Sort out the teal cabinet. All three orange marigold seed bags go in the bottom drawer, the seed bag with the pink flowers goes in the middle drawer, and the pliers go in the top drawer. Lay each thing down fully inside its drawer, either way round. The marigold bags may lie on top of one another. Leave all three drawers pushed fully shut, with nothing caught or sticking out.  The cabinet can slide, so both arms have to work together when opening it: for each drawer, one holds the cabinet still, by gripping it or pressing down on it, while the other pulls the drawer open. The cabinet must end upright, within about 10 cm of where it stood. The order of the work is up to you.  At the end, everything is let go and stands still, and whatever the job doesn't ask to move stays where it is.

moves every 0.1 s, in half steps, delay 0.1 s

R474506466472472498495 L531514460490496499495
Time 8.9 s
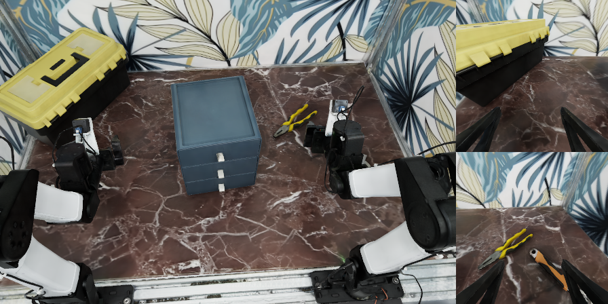C557 R568669385508537592600496493089 L412670372484531594599504516089

R449510434444446494495 L562530418482492499495
R427464429446426494492 L584536384476492500493
R418424436456418497495 L579536373474486502495
R414420434458414499492 L563538374475480506492
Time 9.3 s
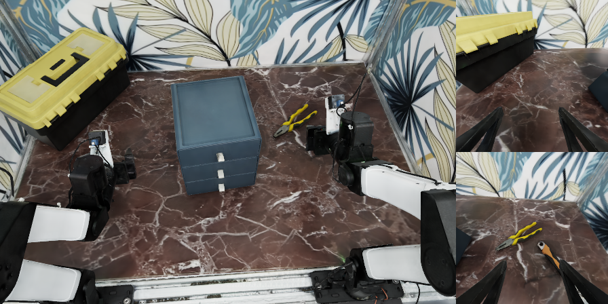C557 R562663380490550586599495515081 L425671361487536592599505512082

R415426428456412499495 L553542369473476510495
R415422422458412499492 L539542368475474516493
R416416418460412501495 L525534369478470521495
R411424422462416497492 L519512379488470521492
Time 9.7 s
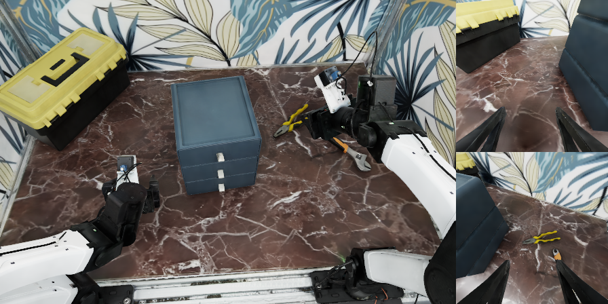C557 R551644376460560569586498552072 L444674342490545589599507508073

R407436425466418496494 L516492389496470522494
R393454430473426490495 L531488406501470512492
R376464435481432489500 L544486421506472504495
R360482442487440485500 L578494449509476491492
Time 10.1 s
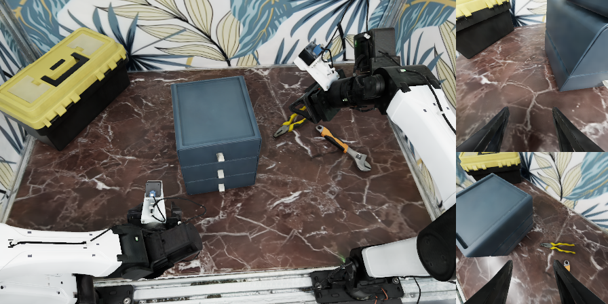C557 R537631371442569544561501579064 L459675326486551585599512510063

R355494452491448483500 L606502475511482481494
R355508452489454479500 L618514510511486481491
R359516452490458477500 L628522533511492485493
R410510470495474484500 L627526547508496495490
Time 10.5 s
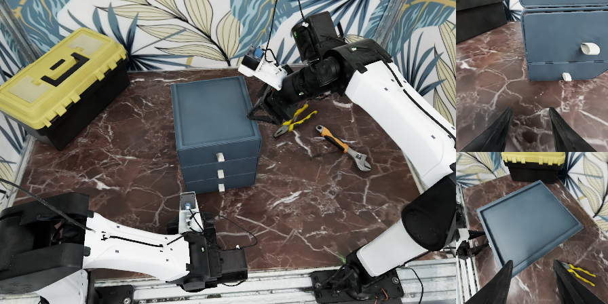C557 R511629364437574522534502594063 L480678322485551585599501516052

R457500489501488492500 L625528551508498503493
R498496500 L571516539505498508500
R508490505 L521506522505500514500
R506492504 L483498509505500516500
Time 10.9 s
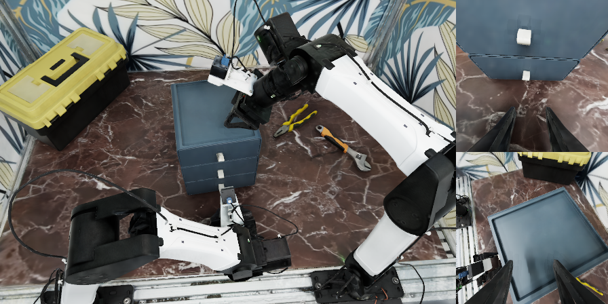C557 R501630361438577515525501597063 L501683328488551585598494518044

R504492502 L479496507505500516500
R504490502 L479496507505500514500
R504490502 L479496507505500514500
R504492500 L479496507505498514500
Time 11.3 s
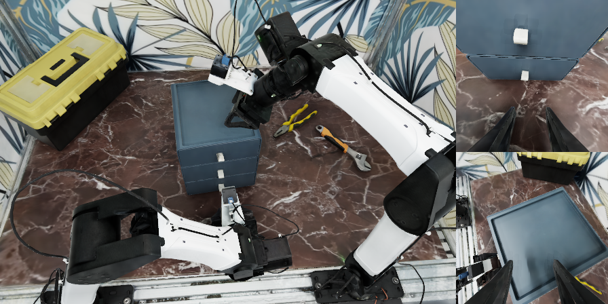C557 R501630361438577516525501597063 L501683328488551585598495517044

L480496505505498514500
R502504498 L484498503503498512500
L490500501501500508500
L496502502
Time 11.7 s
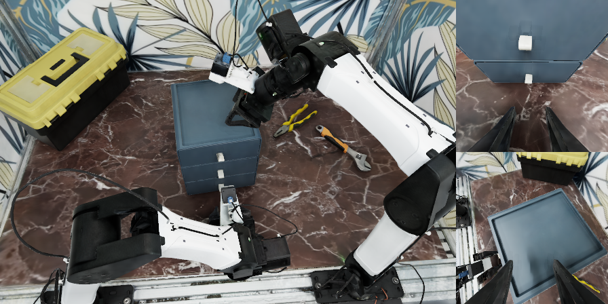C557 R502629361438577516525501597063 L499682329485549586598500517044

hold
hold
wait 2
R495510508502500502500 L507502521500502494500
R491522513504500504500 L513502543503502488500
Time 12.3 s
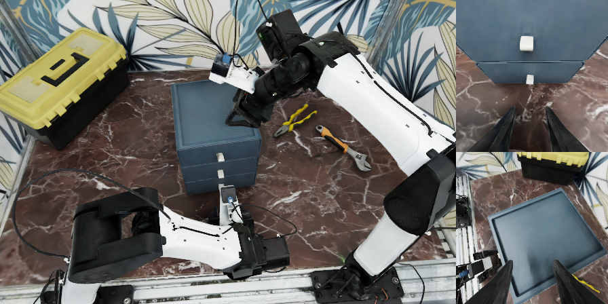C557 R502629361439577516525500597063 L498682329484548586598501517044

R491536513 L508502559503502488500
R491546511 L508498563503504488500
R494542506 L508494561503506488500
R496534502506500504500 L510490559503506488500
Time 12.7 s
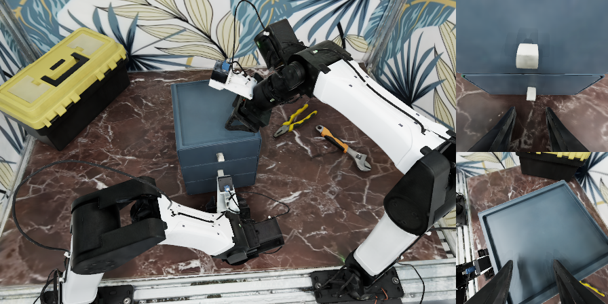C557 R501635362439578515526501597063 L496685338482547586598502519044

R506546498510500507500 L509488537499506492500
R519572493510500507500 L507490515496506496500
R525580482498500498500 L510492499494506494488
R528588472483500485500 L510490495497504492488
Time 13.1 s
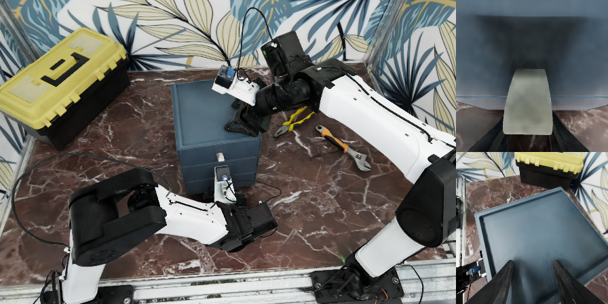C557 R501636363431569522525494597063 L494685344481546586598505519041

R528590472476502476500 L512490495497504490461
R528590472476502474500 L512490497497504488467
R530590472476502474500 L508490497497504490486
R530590472476502472500 L508488497497502490487
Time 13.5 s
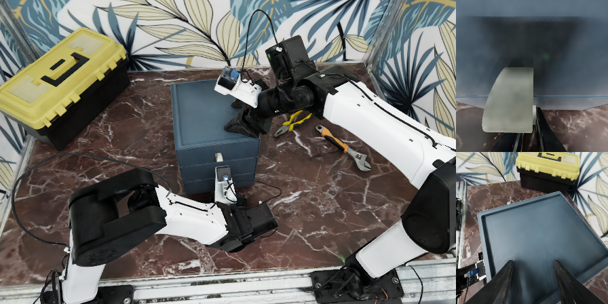C557 R501636363429567523525493597063 L494685344482547586598505518014

R530590472476502472500 L508490497499502490487
R530590472476502472500 L494490445492498501490
R530590472476502472500 L479492394487494513490
R530590472476502472500 L482490362487492513490
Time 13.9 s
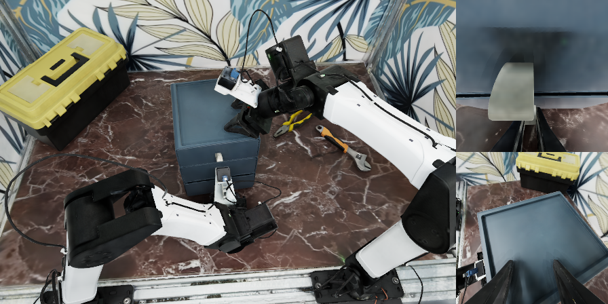C557 R501636363429567523525493597063 L495685340484550585599505516014

R530590472476502472500 L484484359489490511490
R530590472476502472500 L487482367493488508490
R530590472476502472500 L491482375498486506490
R530590472474502472500 L498484394502486502490
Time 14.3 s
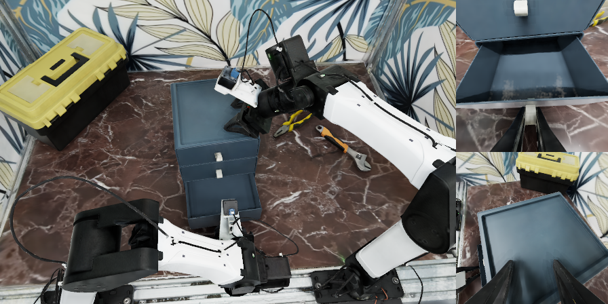C557 R501636363429566523525493597063 L499685316486558580599507513014

R530592470474502472500 L504486410506488500490
R530592470474502472500 L510490449506488494490
R530592470474502472500 L514494479507490486490
R530590474476504472500 L508494495505492486531
